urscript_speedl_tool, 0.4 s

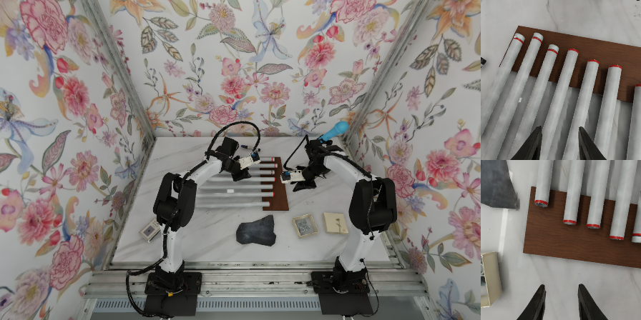R 240 785 493, -39 92 0, -14 -6 99, 32. L 34 779 562, 60 76 25, 28 10 -96, 37. Camera 887, 0 77 63, 100 0 0

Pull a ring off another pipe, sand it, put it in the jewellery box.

speedl(in_tool([0.018, 0.114, 0.025, -0.07, 0.20, 0.09]), a=5) # right
rq_move(165) # right
speedl(in_tool([0.003, -0.066, 0.013, -0.16, -0.02, 0.15]), a=5) # left
rq_move(155) # left
